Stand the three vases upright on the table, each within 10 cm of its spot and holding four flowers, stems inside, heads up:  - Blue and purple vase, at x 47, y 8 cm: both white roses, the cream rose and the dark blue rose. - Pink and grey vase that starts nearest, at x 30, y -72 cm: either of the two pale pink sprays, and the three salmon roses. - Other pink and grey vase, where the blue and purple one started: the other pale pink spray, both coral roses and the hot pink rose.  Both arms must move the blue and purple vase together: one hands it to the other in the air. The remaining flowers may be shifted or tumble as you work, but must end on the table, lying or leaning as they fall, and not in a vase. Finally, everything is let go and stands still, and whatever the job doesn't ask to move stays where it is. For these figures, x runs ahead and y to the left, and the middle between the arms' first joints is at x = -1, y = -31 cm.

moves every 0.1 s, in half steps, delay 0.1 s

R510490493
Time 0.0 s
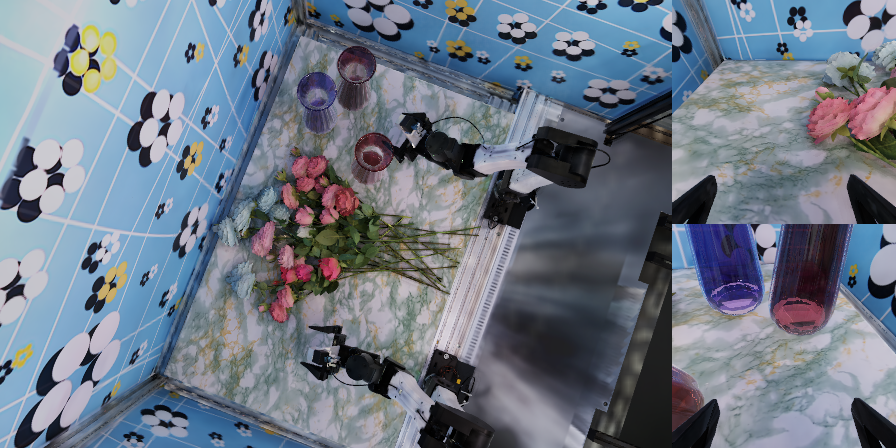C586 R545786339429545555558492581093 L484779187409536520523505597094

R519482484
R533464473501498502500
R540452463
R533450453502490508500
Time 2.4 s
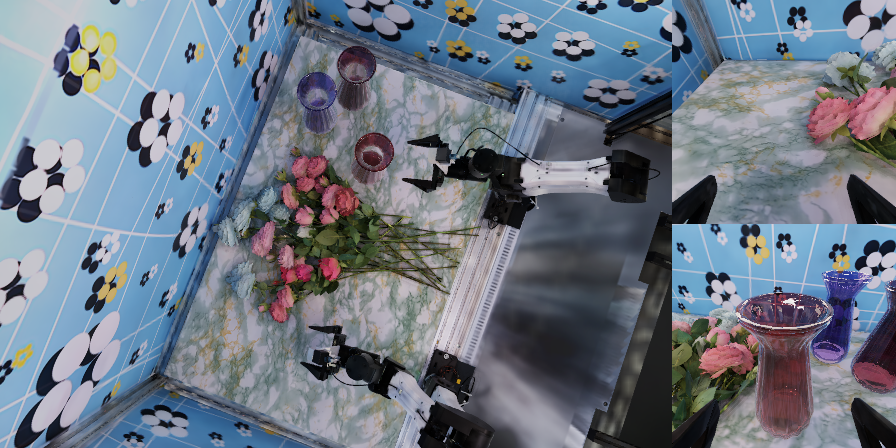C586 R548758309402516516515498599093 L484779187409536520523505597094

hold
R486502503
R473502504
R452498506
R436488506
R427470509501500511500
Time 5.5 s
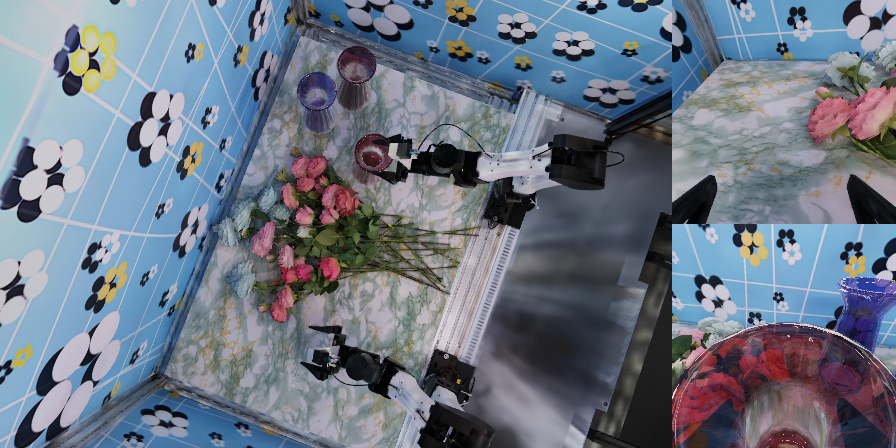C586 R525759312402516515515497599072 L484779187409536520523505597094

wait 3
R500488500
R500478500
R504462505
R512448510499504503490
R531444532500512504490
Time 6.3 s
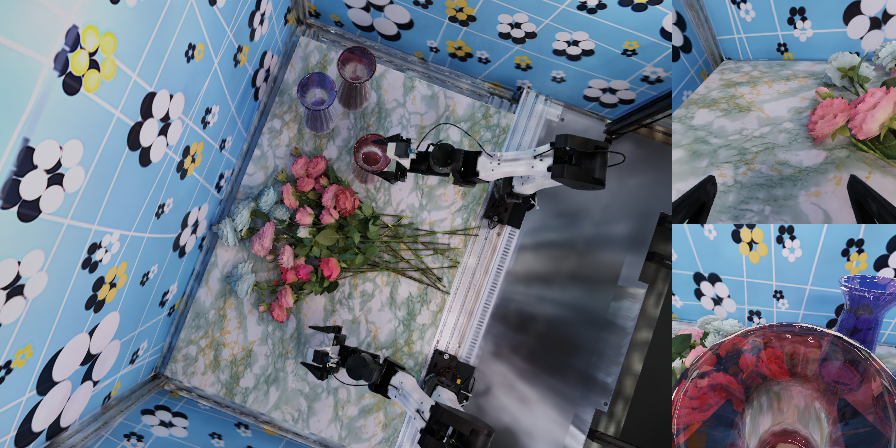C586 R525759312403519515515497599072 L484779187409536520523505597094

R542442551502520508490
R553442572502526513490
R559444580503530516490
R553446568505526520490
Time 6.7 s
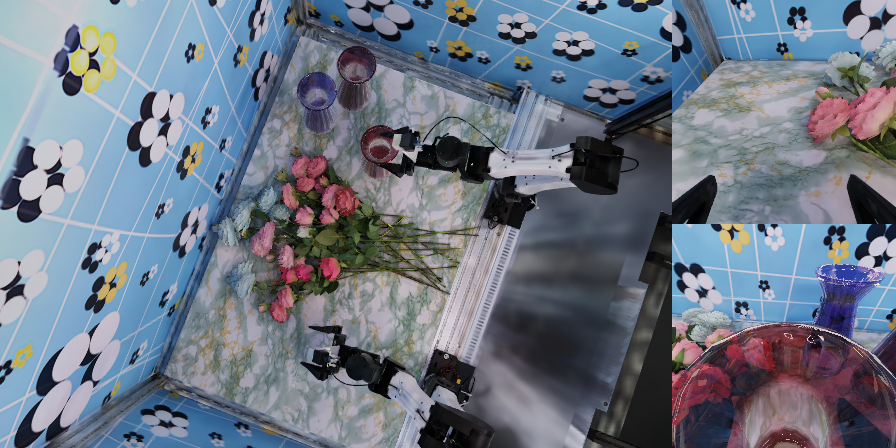C586 R530758317405525521521498598072 L484779187409536520523505597094

R553444563508526521490
R554444565508526521490
R549444561508524521490
R554446565510526520490
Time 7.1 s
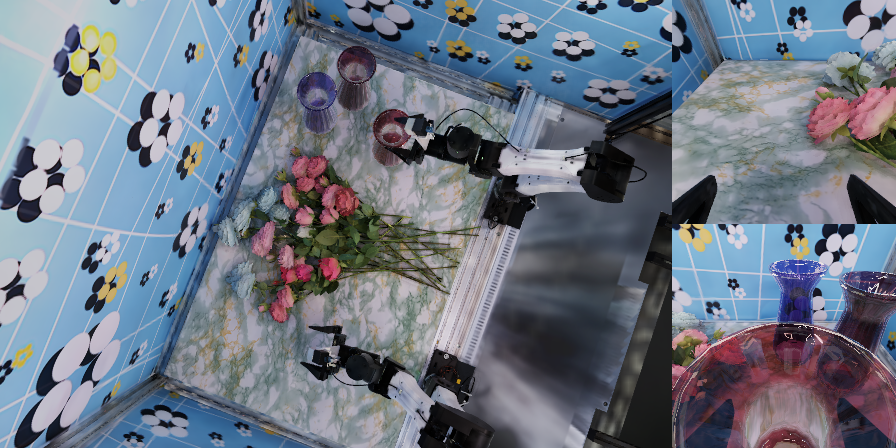C586 R540759329410526535535498594072 L484779187409536520523505597094

R555446567510526520490
R550444558510522520490
R552446561511524519490
R551446560511524519490
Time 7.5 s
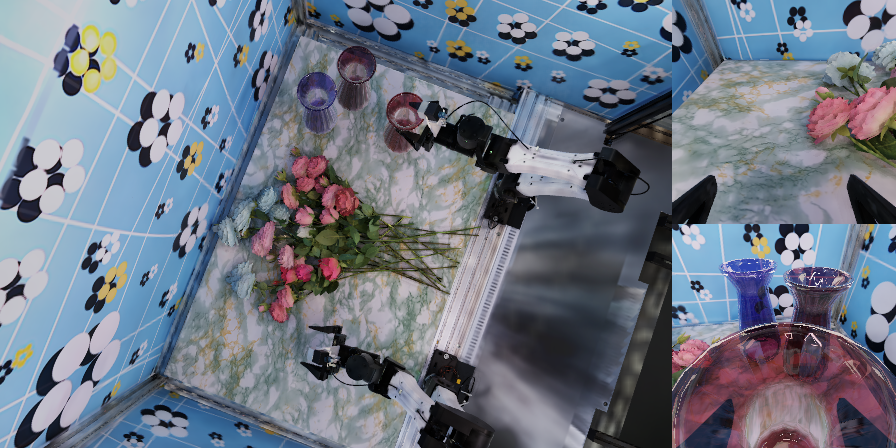C586 R548759339416526547548498588072 L484779187409536520523505597094

R546446553514520520490
R543452548514518520490
R534456539514514520490
R529458533515512517490
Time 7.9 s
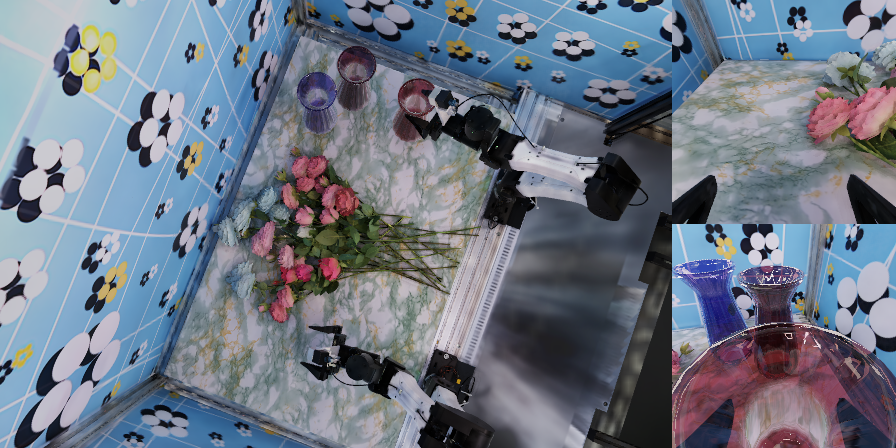C586 R555759348422526556558498581072 L484779187409536520523505597094

R519468522515508517490
R513476514514504515490
R508482507514502515490
R505482506512502512490
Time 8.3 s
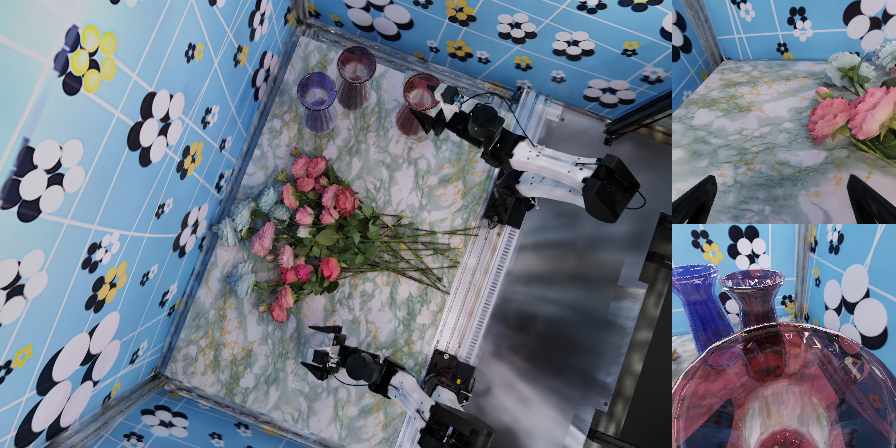C586 R558759351423523560561499579072 L484779187409536520523505597094

R506488504512502510490
R506494504509502509490
R505498502508502507490
R507502501507502505490
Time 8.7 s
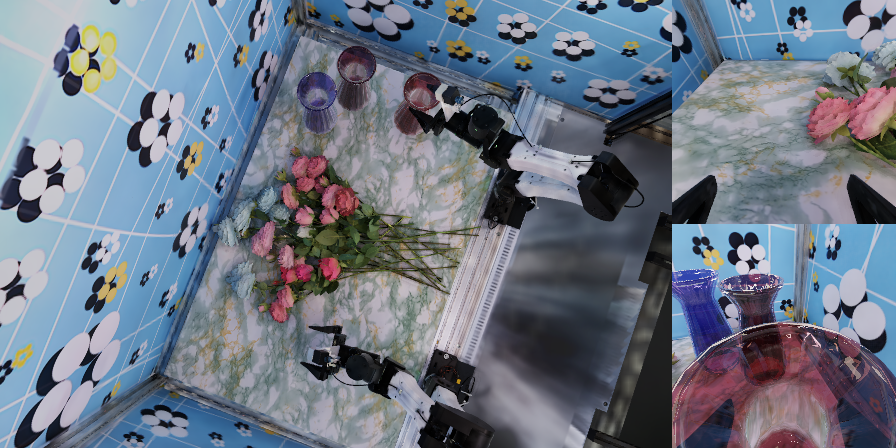C586 R558759352423519560561499579072 L484779187409536520523505597094

R509504500506502504490
R509504500506502504490
R509504500
R509504500
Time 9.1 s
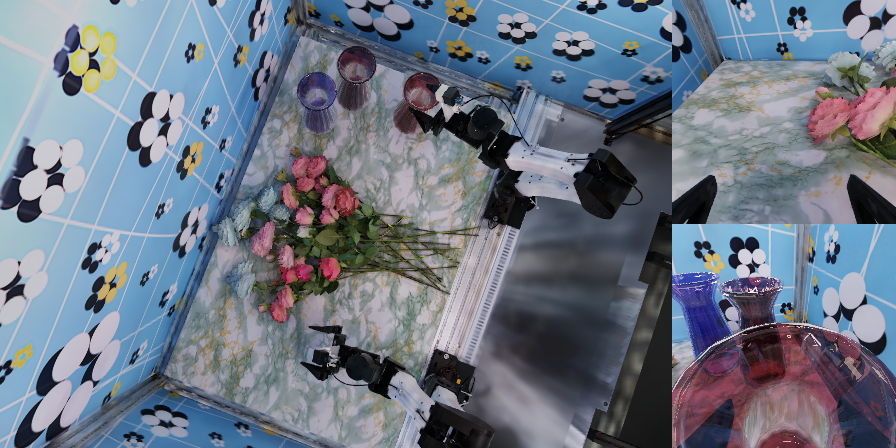C586 R557759352422517561561499579072 L484779187409536520523505597094

R509504500
R509502500
R509502500
R507502501
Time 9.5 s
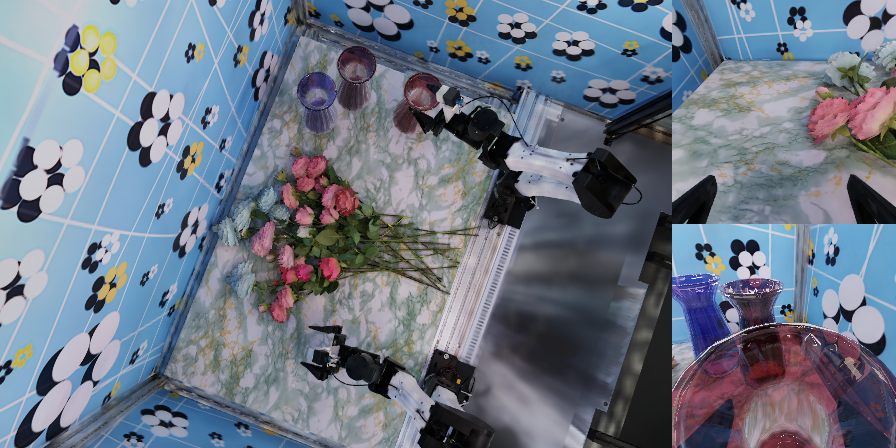C586 R558759352422516561561499579072 L484779187409536520523505597094

R505502502
R505502502
R505502502
R505502502
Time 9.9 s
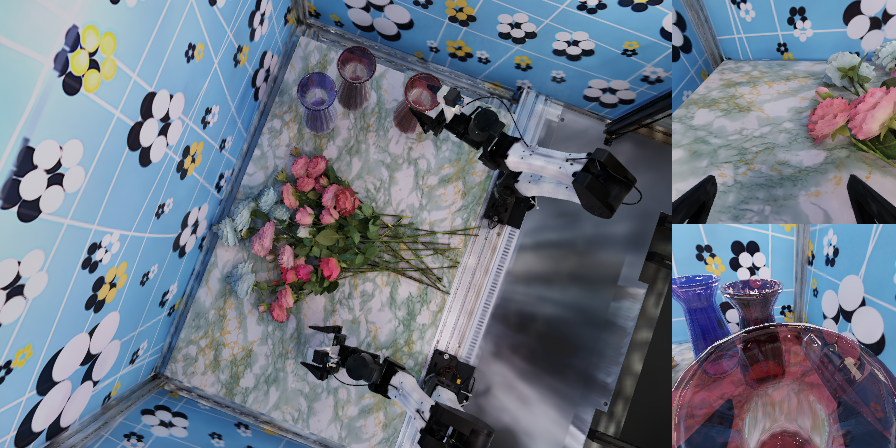C586 R558759352422515561562498579072 L484779187409536520523505597094

R503502501
hold
hold
hold
R500502500499500498521
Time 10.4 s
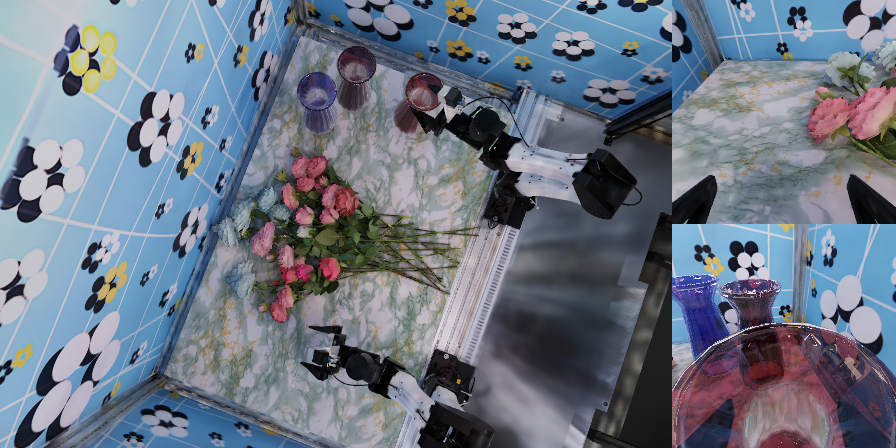C586 R558759352423515561562498578072 L484779187409536520523505597094

R500502500499500498521
R499504498497498499515
R496506497
R496506497
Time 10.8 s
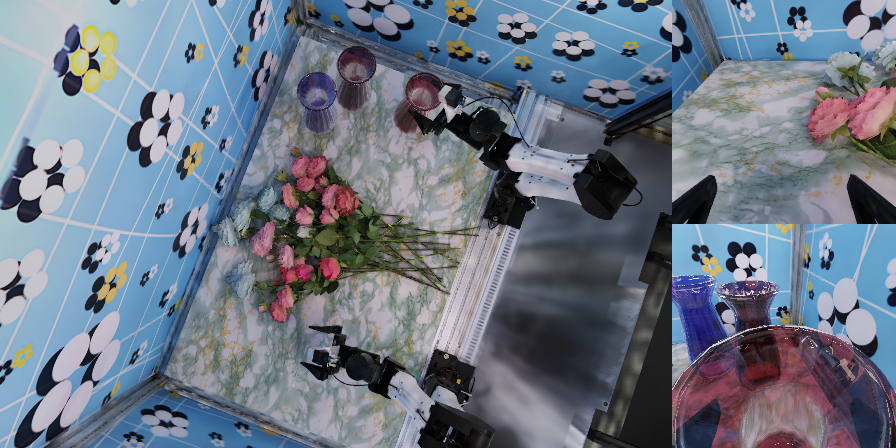C586 R559758352423514563563496578092 L484779187409536520523505597094

R496504495
R504502489
R514500482
R530498470495498498500
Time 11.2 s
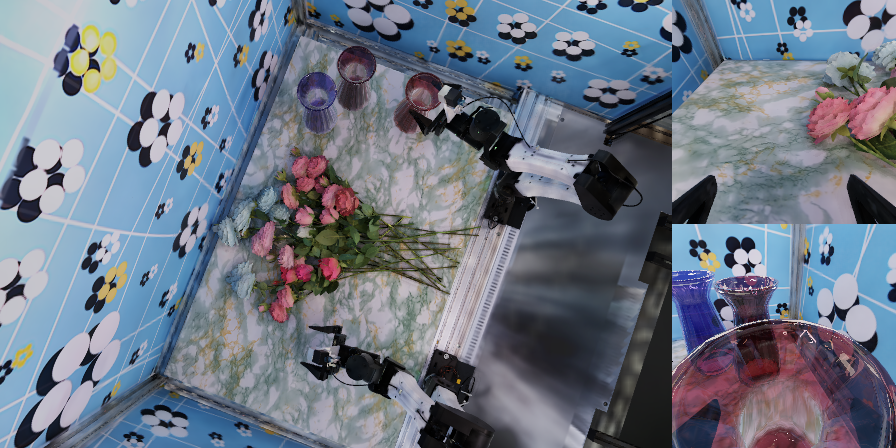C586 R560759352424516563563496578092 L484779187409536520523505597094

R543506459489498492500
R547514450481498480500
R546528444472498469500
R524538431470492466500
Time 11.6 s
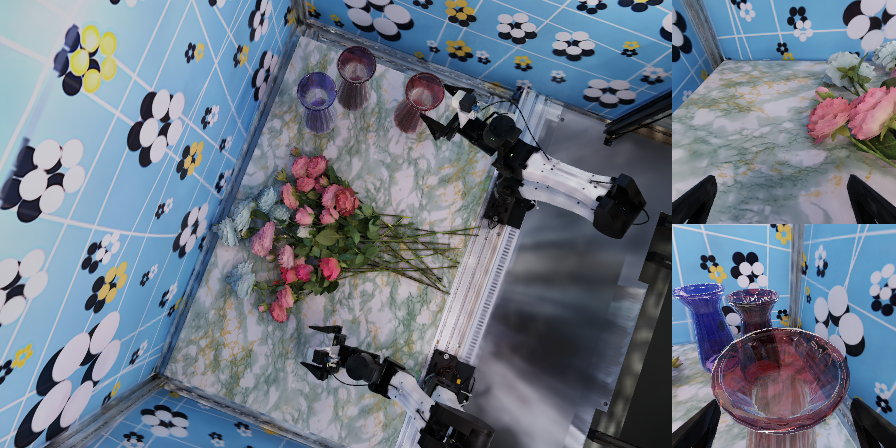C586 R566754347423515562562497578092 L484779187409536520523505597094

R503532419474488468500
R497532439479492475500
R487530446487496482500
R478514451494498492500
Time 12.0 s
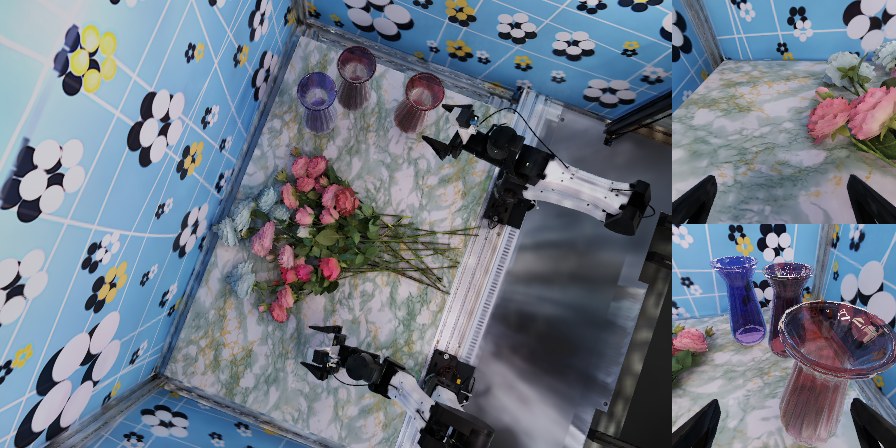C586 R565755334420528552554497584092 L484779187409536520523505597094

R463496442498494501500
R448488456502498508500
R436482473504502513500
R430474483505504520500
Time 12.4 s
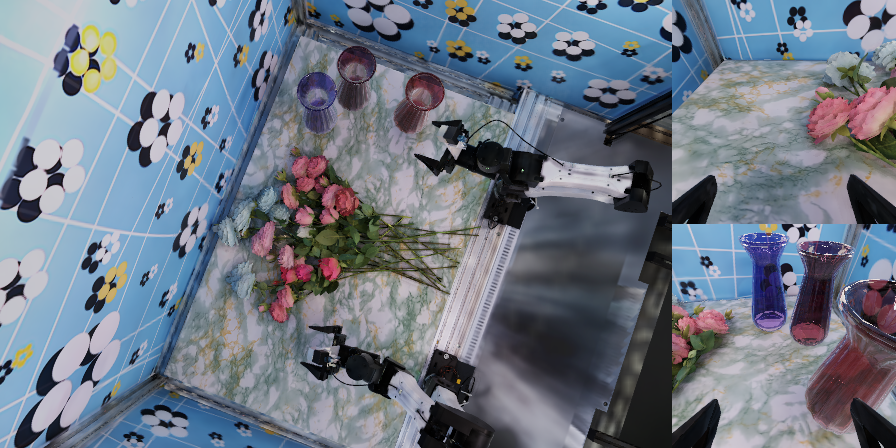C586 R560761323418535545547495588092 L484779187409536520523505597094

R420464490507506528500
R411454496508508534500
R406448499509508538500
R402442508509514538500
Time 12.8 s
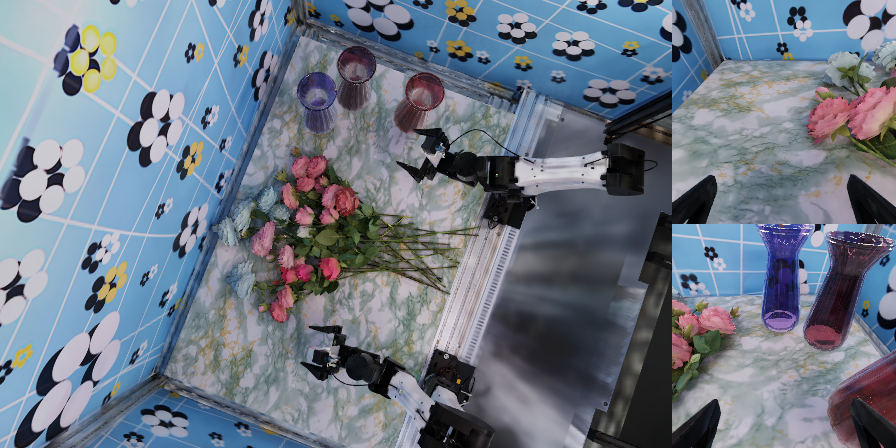C586 R548766320418535546546492588092 L484779187409536520523505597094

R400436513509520536500
R412436516508522534500
R416444523505530529500
R419456530505538524500
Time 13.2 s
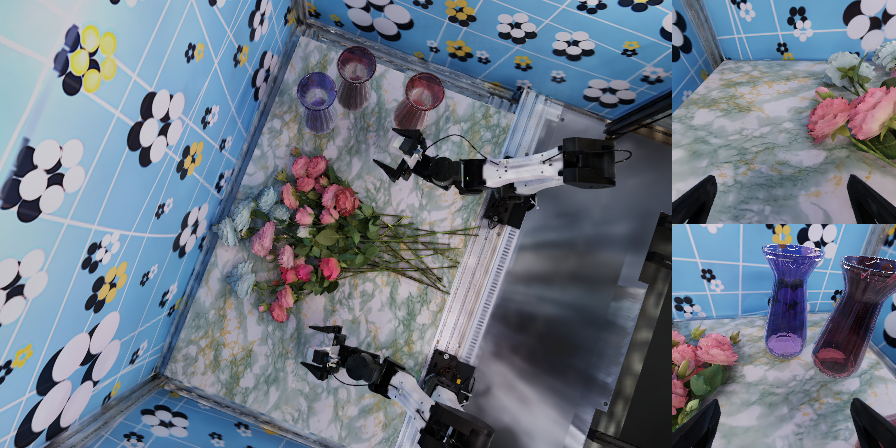C586 R534763322419526553553492585092 L484779187409536520523505597094

R429466528502536519500
R432476529501538515500
R433480532500542513500
R438486528501538511500
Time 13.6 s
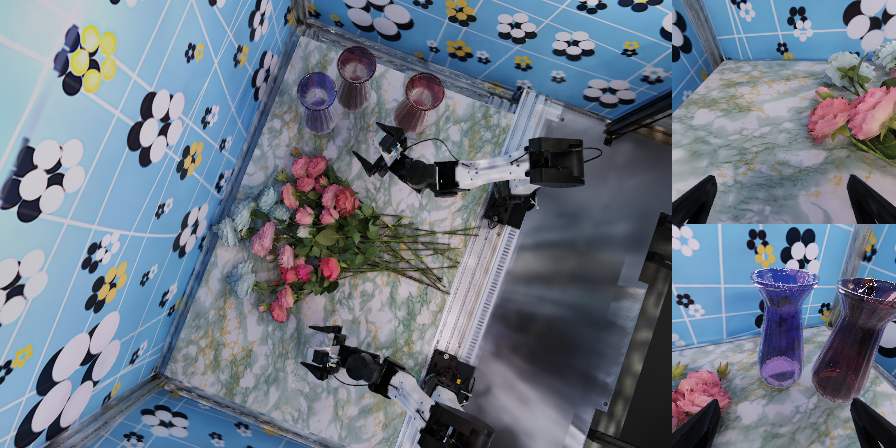C586 R521759326427520566566494575092 L484779187409536520523505597094

R445498524501536506500
R457506521502534504500
R459508520501530502500
R465510515500526500500
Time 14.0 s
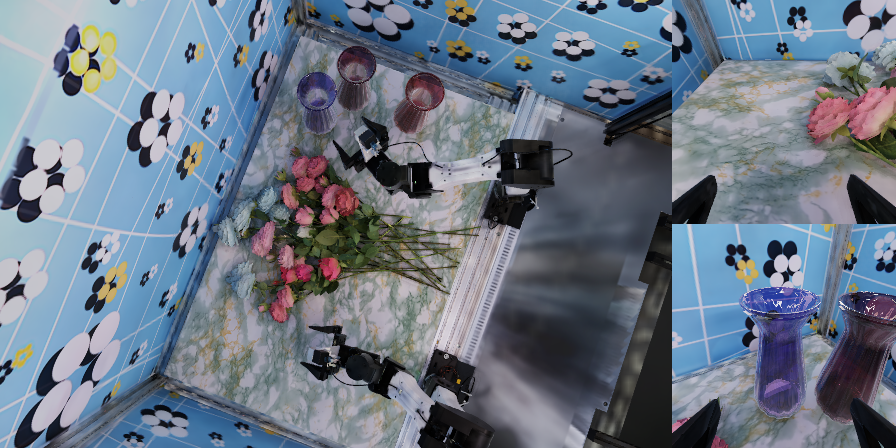C586 R511757330438516577578496563092 L484779187409536520523505597094

R478512510500520500500
R481512507500518500500
R483514506499516498500
R482514504499514498500
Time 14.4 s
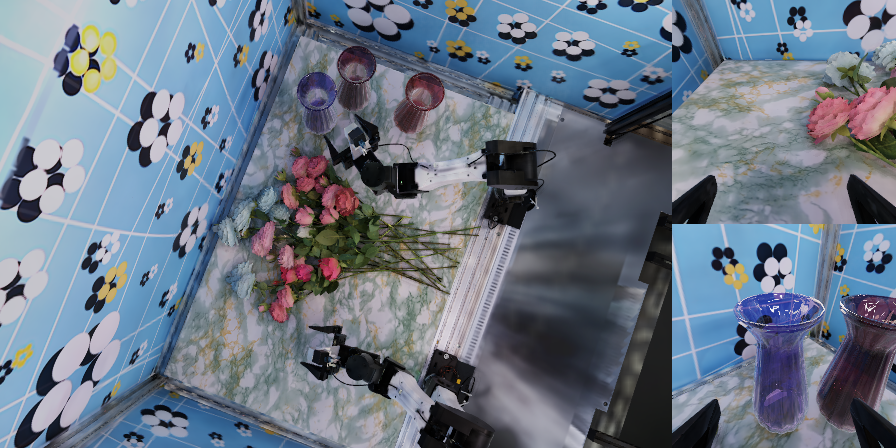C586 R507757332445515582583497556092 L484779187409536520523505597094

R483512502499512498500
R484514503499512498500
R483516502499512498500
R485516501499510498500
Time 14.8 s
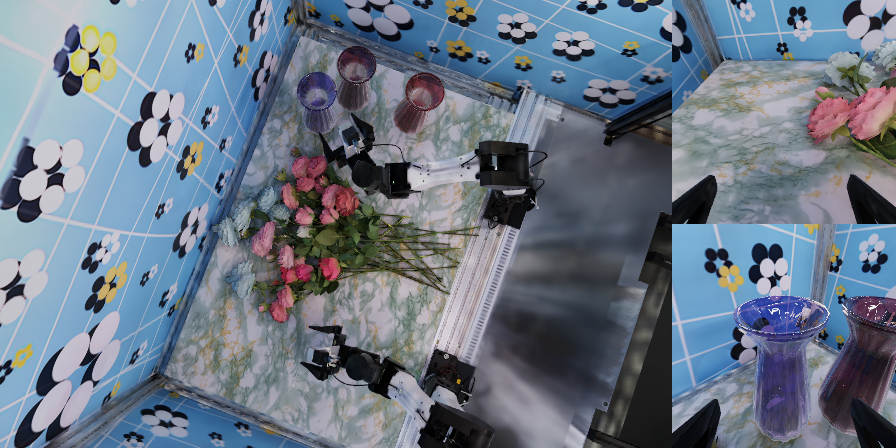C586 R504757333450515585586497551092 L484779187409536520523505597094

R491516500501508497500
R496516497501506497500
R498516496
R496514497
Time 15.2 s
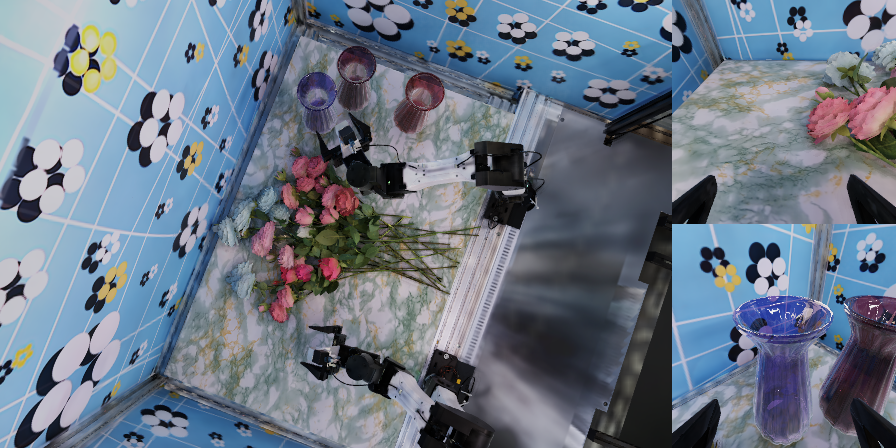C586 R503757334452515586587497549092 L484779187409536520523505597094

R496514495
R496512495
R497506495
hold
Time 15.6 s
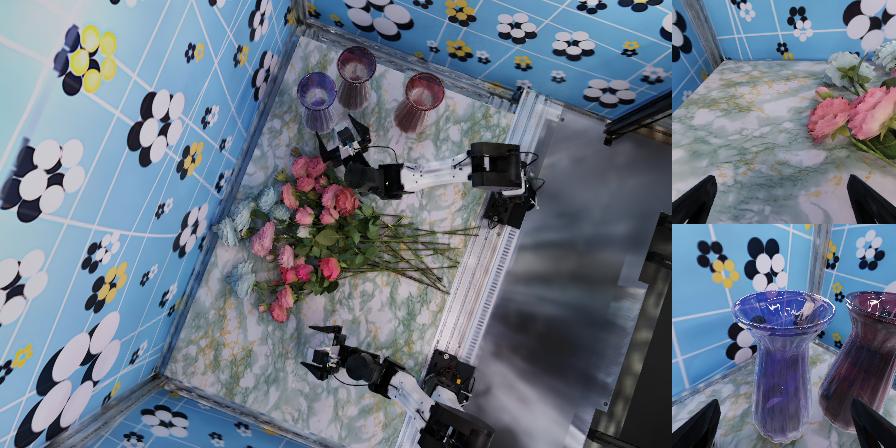C586 R502759333453515587588496548092 L484779187409536520523505597094

hold
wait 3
R493500512
R486500522
R475500541
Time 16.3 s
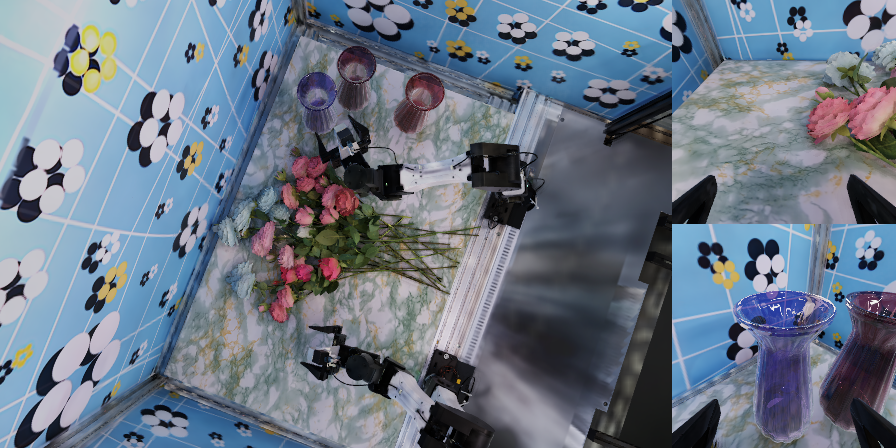C586 R502759333453515587588497548092 L484779187409536520523505597094

R469502555
R464502564
R466504559
R471504541500494496500
